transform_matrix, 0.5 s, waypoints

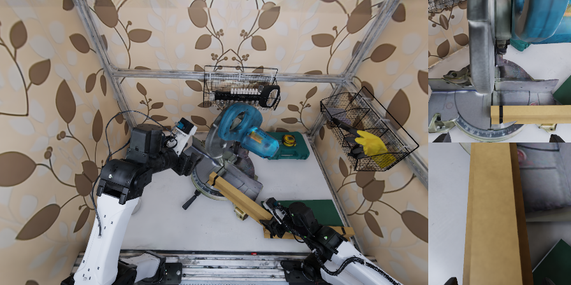R 182 -145 107, 51 55 -66, 72 -69 -1, 62. L 272 152 439, 63 -58 -52, -67 -74 1, 72. Camera -92 96 909, 65 -2 -76, -1 -100 2
right matrix: 0.466 0.722 0.512 0.182 0.472 -0.692 0.546 -0.145 0.749 -0.013 -0.663 0.107; gripper: 0.062
left matrix: 0.387 -0.674 0.629 0.272 -0.346 -0.738 -0.579 0.152 0.855 0.007 -0.519 0.439; gripper: 0.072

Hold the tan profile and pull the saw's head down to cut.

right matrix: 0.430 0.730 0.531 0.186 0.468 -0.683 0.561 -0.140 0.772 0.007 -0.635 0.115
left matrix: 0.388 -0.674 0.629 0.272 -0.345 -0.739 -0.579 0.152 0.855 0.007 -0.519 0.439
